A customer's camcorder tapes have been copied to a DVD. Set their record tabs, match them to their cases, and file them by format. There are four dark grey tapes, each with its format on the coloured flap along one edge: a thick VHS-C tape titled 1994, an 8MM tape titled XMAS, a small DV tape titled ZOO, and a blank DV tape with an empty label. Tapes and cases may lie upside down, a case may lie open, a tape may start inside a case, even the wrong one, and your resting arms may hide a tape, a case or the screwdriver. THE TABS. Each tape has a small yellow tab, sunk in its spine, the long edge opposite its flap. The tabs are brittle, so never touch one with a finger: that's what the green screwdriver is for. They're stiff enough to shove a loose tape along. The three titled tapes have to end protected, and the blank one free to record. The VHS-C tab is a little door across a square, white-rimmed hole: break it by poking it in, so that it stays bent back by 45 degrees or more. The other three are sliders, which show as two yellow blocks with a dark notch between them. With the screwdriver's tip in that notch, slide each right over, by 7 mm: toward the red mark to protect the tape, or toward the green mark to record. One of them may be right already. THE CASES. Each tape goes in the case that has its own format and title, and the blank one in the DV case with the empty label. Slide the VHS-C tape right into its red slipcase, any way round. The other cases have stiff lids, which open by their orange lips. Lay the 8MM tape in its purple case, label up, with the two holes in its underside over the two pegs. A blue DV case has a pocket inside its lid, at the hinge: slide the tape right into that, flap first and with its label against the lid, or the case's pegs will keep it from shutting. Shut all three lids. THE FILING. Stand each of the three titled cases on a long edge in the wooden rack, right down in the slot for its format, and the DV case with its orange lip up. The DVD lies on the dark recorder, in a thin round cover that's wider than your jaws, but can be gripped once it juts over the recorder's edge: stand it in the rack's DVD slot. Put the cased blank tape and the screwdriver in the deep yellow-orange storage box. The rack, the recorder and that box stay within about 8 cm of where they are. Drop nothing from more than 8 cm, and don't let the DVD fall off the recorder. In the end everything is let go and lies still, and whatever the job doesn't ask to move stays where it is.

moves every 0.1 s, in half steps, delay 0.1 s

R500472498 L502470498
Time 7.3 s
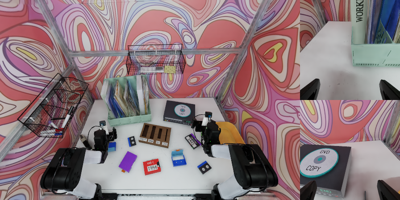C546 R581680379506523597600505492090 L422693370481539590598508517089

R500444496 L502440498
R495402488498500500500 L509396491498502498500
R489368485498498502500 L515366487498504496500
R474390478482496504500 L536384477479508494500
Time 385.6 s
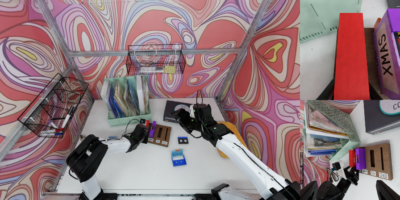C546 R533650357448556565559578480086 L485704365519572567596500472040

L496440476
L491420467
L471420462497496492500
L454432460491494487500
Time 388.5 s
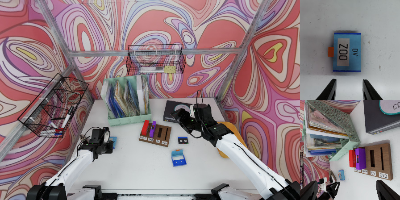C546 R533650357448556565559578480086 L431698341501588548600501497040

L500498502502500500540
L500498502502500500521
hold
hold
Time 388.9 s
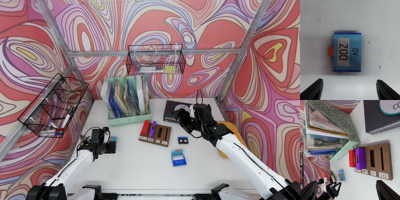C546 R533650357448556565559578480086 L431698341501588548600501497080

hold
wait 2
L495516512502502498500
L492536521
L494552525
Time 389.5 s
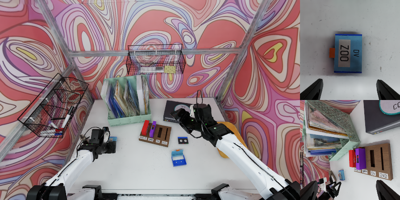C546 R533650357448556565559578480086 L430699341500587549600501497080

L502556526
L506542526504506498500
L506530526506504497500
L506516522506504497500
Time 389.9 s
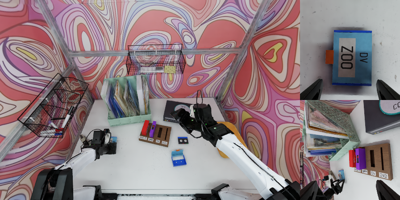C546 R533650357448556565559578480086 L428708344500588547600502497080

L507508515
L507502509
L506504503
L506506499
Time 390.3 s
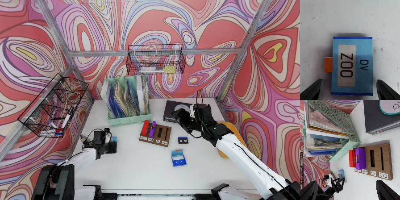C546 R533650357448556565559578480086 L428708346500587550600502496080

L506506499
L506506499
L504506500
hold
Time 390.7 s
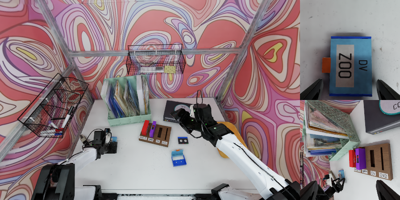C546 R533650357448556565559578480086 L429709345501587549600501496080

hold
hold
hold
L500498500500500500460
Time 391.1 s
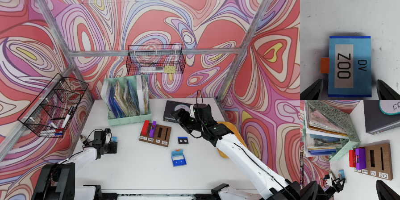C546 R533650357448556565559578480086 L429709345502587549600501495080

L500498500500500500460
L500498500500500500460
L500498500500500500460
L500500500500500500460
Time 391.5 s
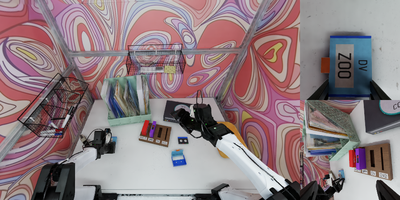C546 R533650357448556565559578480086 L429709345502587549600501495055

L500498500500500500460
hold
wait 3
R500498500500500500460 L500482500
R500500500500500500460 L500466500
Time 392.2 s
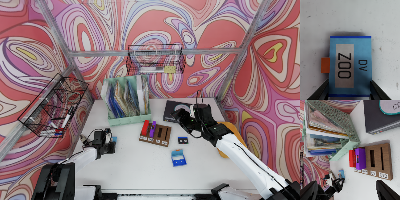C546 R533650357448556565559578480077 L429709345502587549600501495055

R500500500500500500478 L519450506504514500490
L538436519512526497490
L573436528522550496490
L601440531530570495490
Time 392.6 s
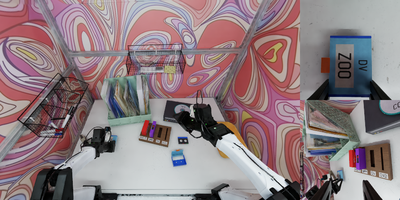C546 R533650357448556565559578480045 L431704346505587550599500489055

L623440527538584495490
L631430531548592494490
L637418526558594493490
L638410520564596492490
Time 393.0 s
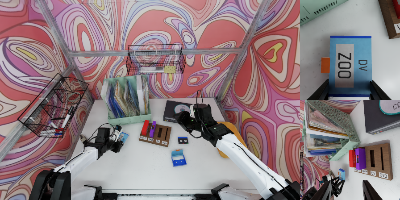C546 R533650357448556565559578480045 L450698348532579553584502446055

L637410506568596492490
L636414494569594490490
L633420480571594488490
L628428467573592488490
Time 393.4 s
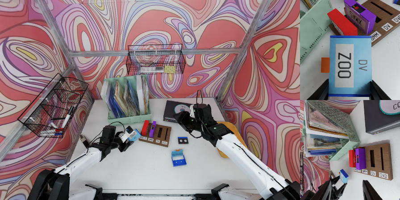C546 R533650357448556565559578480045 L470688347559562551552520417055

R476508482495484490500 L620440451575590485490
R453518464492466479500 L615448440577590485490
R428528432485444463500 L606450429579588483490
R409528406482424453500 L598446421580586479490
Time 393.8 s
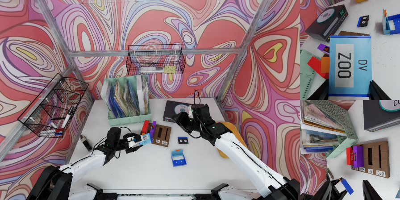C546 R530653355447561560565574482045 L485684340579547539519542411055

R415528381482412449500 L587444412582582475490
R430534366479406448500 L576446403582580473490
R451536354478404450500 L558452411574570473490
R463530347476402450500 L543456420564558474490
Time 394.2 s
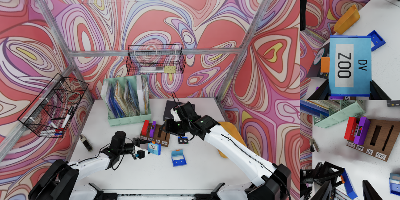C546 R515656340444577531582556509045 L497680328594530517491569429055

R480522361478414460500 L526466448544538480490
R491514378479426466500 L513476467529524485490
R509510415484452477500 L507484483517514490490
R511502447489472487500 L505490488509508493490
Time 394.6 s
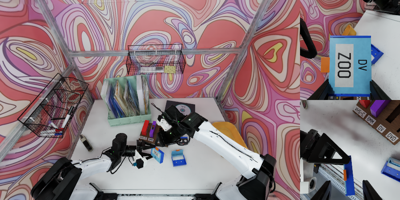C546 R509659322453588503582542539045 L501676321598520505485583447055

R511500467491486493500 L503494490504506496490
R506496477494490497500 L503496490502506496490
R502494482494492499500 L501500490
R499494484494494499500 L501502492
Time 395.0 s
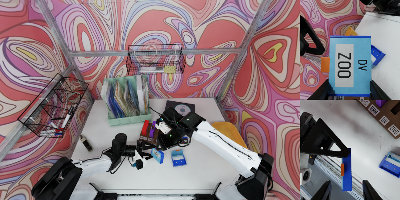C546 R510660319457590497581539544045 L502675320598518502486585450055

R499496488496496500500 L500500496
R499500490
R499500494
hold
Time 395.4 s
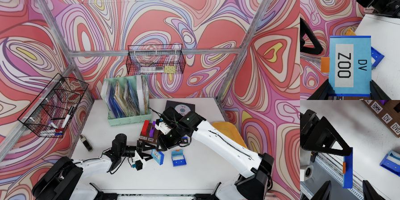C546 R510659317457590495580540545045 L502675320598517501485586450055

hold
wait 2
R492518499498504498500
R486538497496506498500
R480554498496506498500
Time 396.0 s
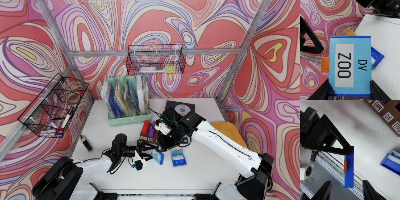C546 R510659316457590494579540545045 L502675320598517501485585450055

R478562502498506498500
R477550508
R477540510502506502500
R485526511502506502500
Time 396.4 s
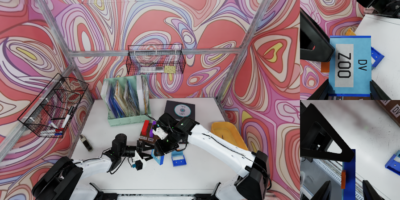C546 R507668315458591492580541544045 L502675320598517501486585450055

R491518511502506500500
R497512510
R499512508
R501512506
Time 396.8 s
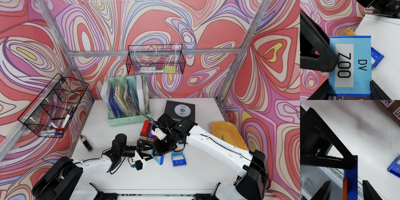C546 R505668315457590493580541544045 L502675320598518501485585450055

R501512506
R503512506
R502508504
R502504504
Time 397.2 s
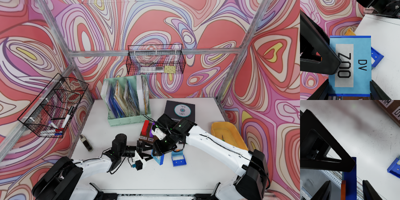C546 R505669316458590493581541543045 L502675320598518501485585449055

R500502502
hold
hold
hold
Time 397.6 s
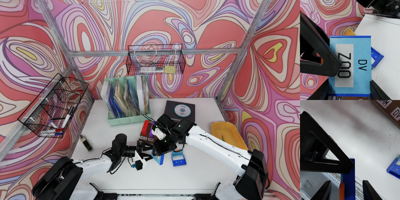C546 R505670316458591494581540543045 L502675320598518501485585449055

hold
R502500498500500500460
R500500498500500500460
R500500500500500500477
R498498500500500502483
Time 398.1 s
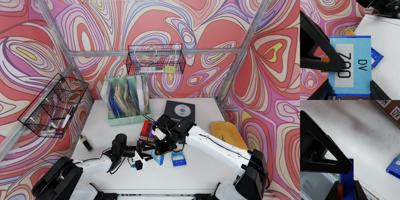C546 R506670316459591494581540542018 L502675320598518501485585449055

R498498498500500502483
R500498498500500502483
hold
hold
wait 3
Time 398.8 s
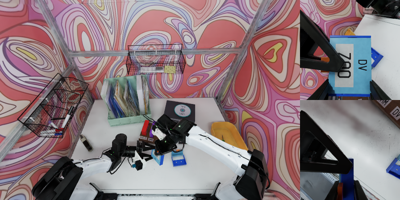C546 R506670316458591494581540542018 L502675319598518501485585449055

hold
L502496502
L502496502
L500496502
L500496502
L500496502
hold
L500496502
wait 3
L500498502502500500521
L500498502502500500521
L500498500502500500518
L499508494
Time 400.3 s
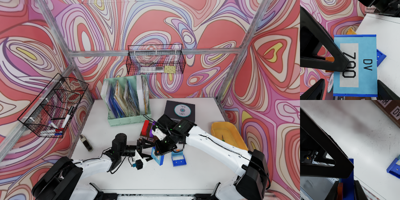C546 R506670316458591494581540542018 L502673321599516503487586451075

L497514492
L497514494
L497514494
L497514492
L482510496
L466508497
R507504534508518495490 L443500495498500502500
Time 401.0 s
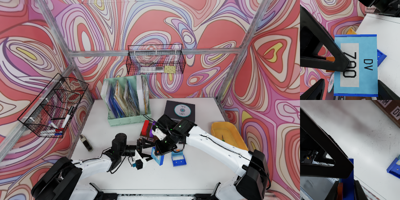C546 R506670316458590494581541542018 L501673321598517503486586451075

R514506565513536491490 L429496492
R526508610523562486490 L441490509493492507500
R537508643533582483490 L456484528485482511500
R545502667539598485490 L467472557475462518500
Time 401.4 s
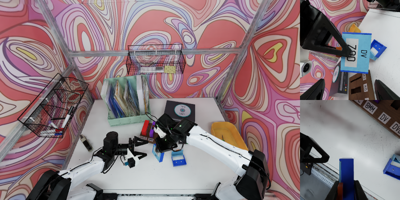C546 R508671322461592505588536531019 L492670323598518509489586451075

R550494676543604488490 L467452587472442523500
R548502681544602494490 L450438597468424523500
R546514683544596496490 L434436598462410523500
R526554664536570499490 L411442580460404522500
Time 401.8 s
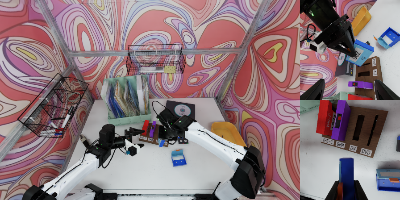C546 R514672344475591534596528493019 L487659335591526532496582443075

R509582644528546500490 L395444563460402520500
R500586612520526500490 L397460539463414517500
R502584588516516499490 L406474522469428513500
R503550562514510499490 L435500512477452510500
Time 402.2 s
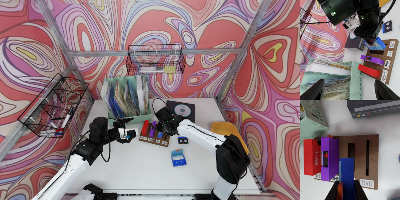C546 R515687362485588545592529474019 L473644344566539565519575436075

R506522546514508497490 L458514506483470508500
R507506534512508497490 L478514506488484505500
R511506529510508495490 L488502505494490501500
R512508525507508493490 L495492506498494498500
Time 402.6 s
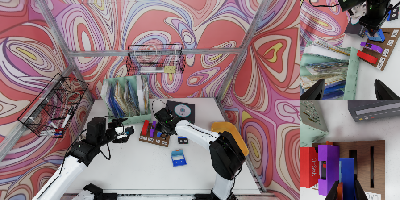C546 R514688365483586548591532475019 L469647344556547568523570433075

R514510523505506494490 L497488506
R512510519503506494490 L499488506
R509506515504504496490 L500494504
R505500510 L500498504
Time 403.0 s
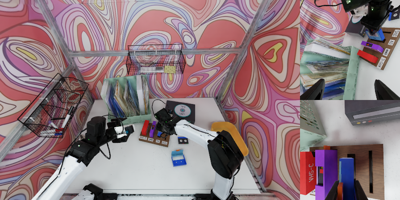C546 R516690367487586550591530473019 L468646344556546569525570433075

R499494506
R498494502
R498496500
R498496500
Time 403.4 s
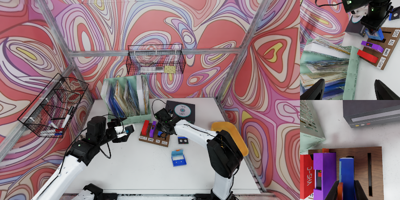C546 R516690368488585551591530472019 L468646344556546569525570433075

R498496500
R498496500
R498496500
R498496500
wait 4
R496504496
R493508493
R489510491498498500490
R489516491
R489520491
R491520491
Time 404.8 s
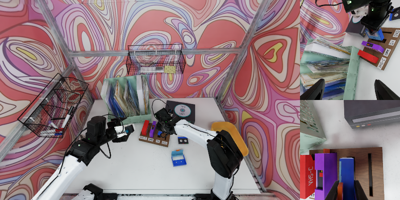C546 R516690368487585551591530473019 L468646344556546569525570433075

R491520491
R493522489
R493522489
R495522488
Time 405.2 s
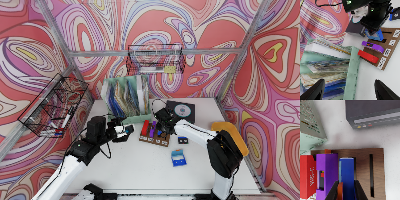C546 R515690369487584552591531473019 L468646344556546569525570433075

R495522488
R497520488
R499516490
R501510494
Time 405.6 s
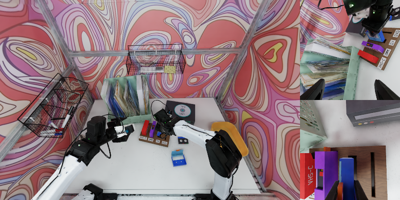C546 R514691368487585551592530473019 L468646344556546569525570433075

hold
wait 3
R504504502
R506506503
R506512503
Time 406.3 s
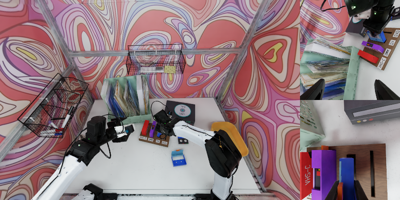C546 R515693367487585550592530473019 L468646344556546569525570433075

R504514504
R505512506
R505506506
R505500506
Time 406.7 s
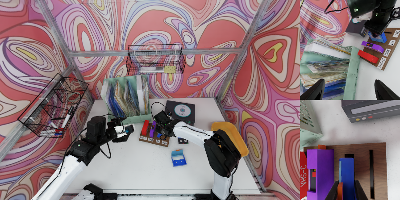C546 R515695367487586550592530473019 L468646344556546569525570433075

R504498504
R504500504
R504500504
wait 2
R500492500
R500486500
R500478500496498502490
R500472500492498503490
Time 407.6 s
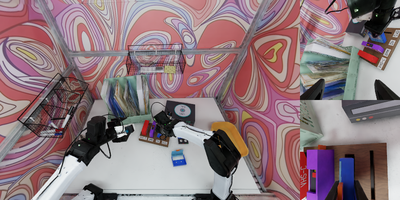C546 R515695367487586550592530473019 L468646344556546569525570433075

R498470500494498503490
R498472504
R500484500
R500486500
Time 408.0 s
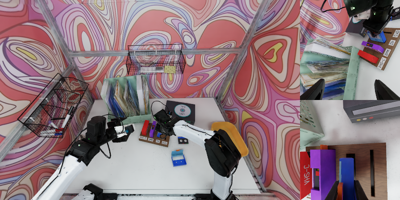C546 R515693367487587548592529472019 L468646344556546569525570433075

R500484502
R500484502
R498484502
R498486502
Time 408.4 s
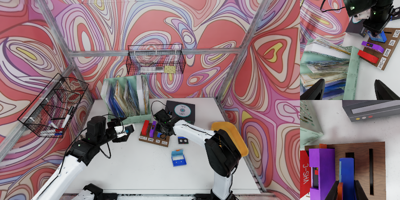C546 R515693367487587547592529472019 L468646344556546569525570433075

R498490502
R500492502
R500494500
R500494502
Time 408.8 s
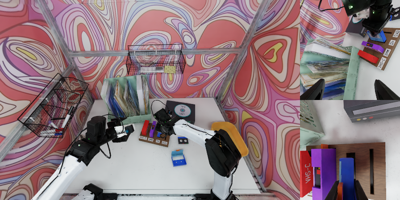C546 R515692367486587547592529473019 L468646344556546569525570433075

R498494502
R498494500
R498494500
R500496500
R500496500
R500496500
R500496500
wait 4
